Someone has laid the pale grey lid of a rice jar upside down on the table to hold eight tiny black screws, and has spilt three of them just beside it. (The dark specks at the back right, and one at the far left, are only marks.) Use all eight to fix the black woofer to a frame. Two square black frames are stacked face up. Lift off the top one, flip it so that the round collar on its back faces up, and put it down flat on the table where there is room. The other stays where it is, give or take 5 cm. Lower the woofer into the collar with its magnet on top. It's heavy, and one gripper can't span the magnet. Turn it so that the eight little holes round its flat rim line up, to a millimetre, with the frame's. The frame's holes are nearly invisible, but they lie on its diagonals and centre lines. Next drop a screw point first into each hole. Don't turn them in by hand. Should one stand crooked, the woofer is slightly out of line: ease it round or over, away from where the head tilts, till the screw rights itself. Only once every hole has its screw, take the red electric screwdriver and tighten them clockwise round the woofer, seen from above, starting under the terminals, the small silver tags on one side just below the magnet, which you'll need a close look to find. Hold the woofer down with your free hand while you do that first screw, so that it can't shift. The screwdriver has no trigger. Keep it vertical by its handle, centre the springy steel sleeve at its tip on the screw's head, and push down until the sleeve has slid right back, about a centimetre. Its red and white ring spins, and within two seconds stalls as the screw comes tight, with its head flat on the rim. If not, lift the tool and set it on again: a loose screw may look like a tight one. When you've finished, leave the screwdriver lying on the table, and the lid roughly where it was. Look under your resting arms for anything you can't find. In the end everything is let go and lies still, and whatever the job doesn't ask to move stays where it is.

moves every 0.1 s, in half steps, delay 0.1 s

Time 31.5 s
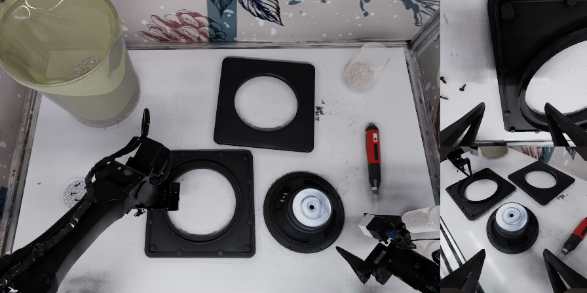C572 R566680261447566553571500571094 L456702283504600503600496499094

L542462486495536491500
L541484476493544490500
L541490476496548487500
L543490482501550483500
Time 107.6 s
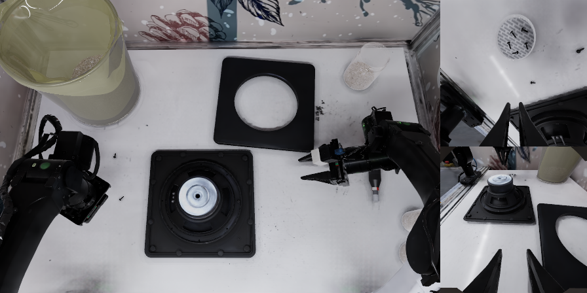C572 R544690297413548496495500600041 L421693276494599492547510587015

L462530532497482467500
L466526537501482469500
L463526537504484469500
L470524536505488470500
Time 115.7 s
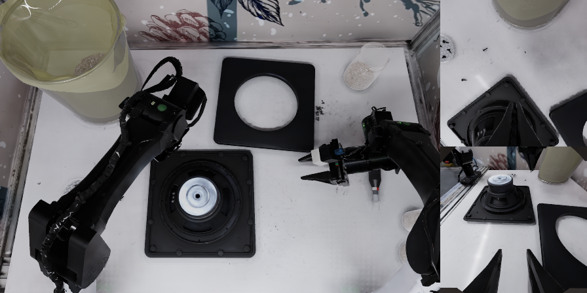C572 R544690297413548496495500600041 L460688315473594519561502579007

L564462498526506519494
L550468498521506516494
L551468491522506515494
L554468488523506516494
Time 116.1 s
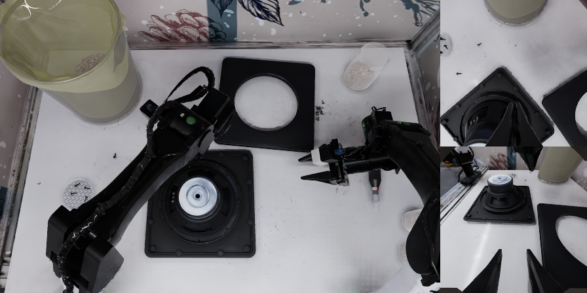C572 R544690297413548496495500600041 L470685313469591527565499576007

L563464486526506517494
L550468489524506514494
L552472482524506514494
L549472479525506515494
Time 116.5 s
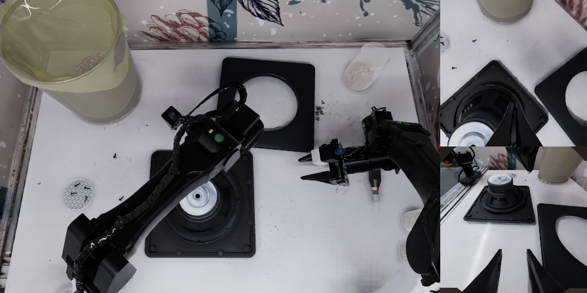C572 R544690297413548496495500600041 L482682309467587537569495572007

L559472475528506518494
L568488470529510522494
L569502466529510525494
L559514467527508527494
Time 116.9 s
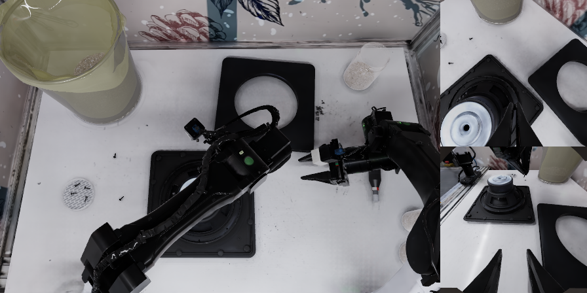C572 R544690297413548496495500600041 L493682303463580547573494568007

L546528476526506528494
L536534483526506528494
L527532488524504526494
L523526492523504522494
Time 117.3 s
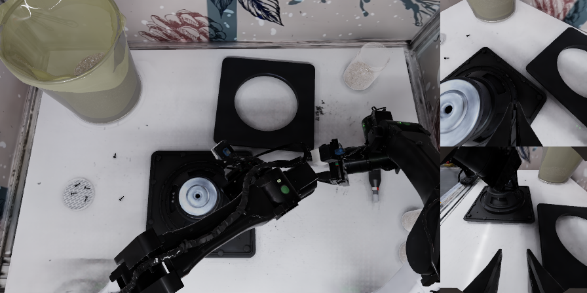C572 R544690297413548496495500600041 L500691298456573553576498565007

L517506498521504516494
L508500500518504513494
L504498504515504511494
L504502504512504510494
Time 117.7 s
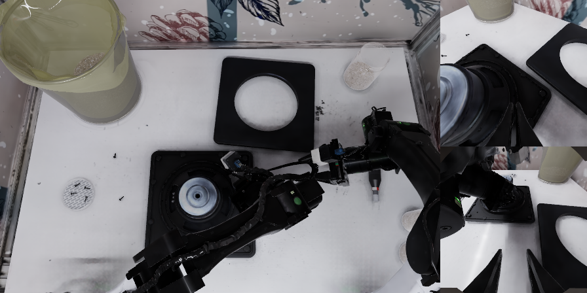C572 R544690297413548496495500600041 L503697297452566557577500564007

L504506502512504510494
L506510500511506509494
L506508500511506509494
L506508500511506509494
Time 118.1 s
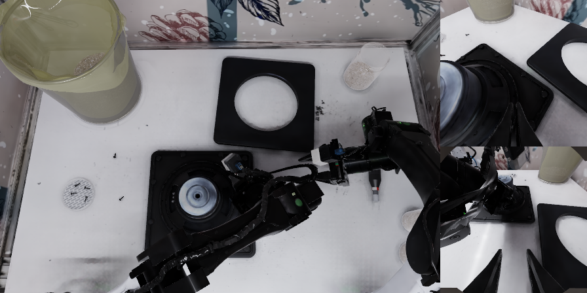C572 R544690297413548496495500600041 L503699296451565558577500564007

L504508502509506510494
L503508500509506510494
L503504500508504509494
L503498500508504509494
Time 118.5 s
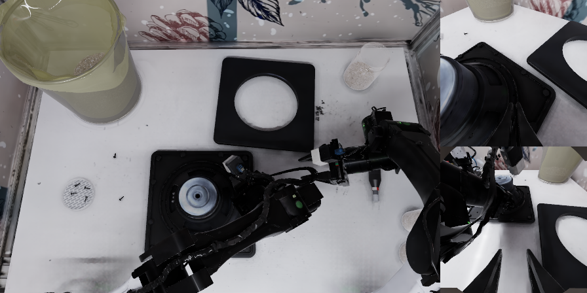C572 R544690297413548496495500600041 L503701296450564559577501564007

L504494502510504507494
L504490502508506506494
L504486502508506506494
L504486502508506506494
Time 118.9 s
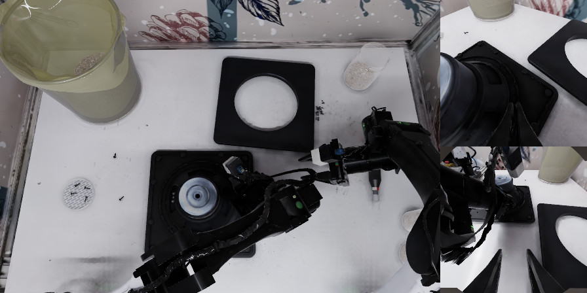C572 R544690297413548496495500600041 L503702296450563559577501564007

L504488502507504507494
L501490501504504504494
L499494501
L497496503
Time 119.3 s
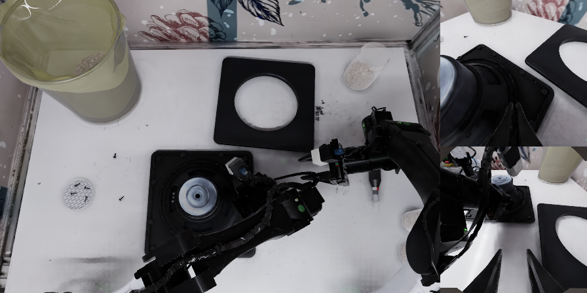C572 R544690297413548496495500600041 L504701296450560562578500562007

L497498500
hold
hold
L496500504
L495502510
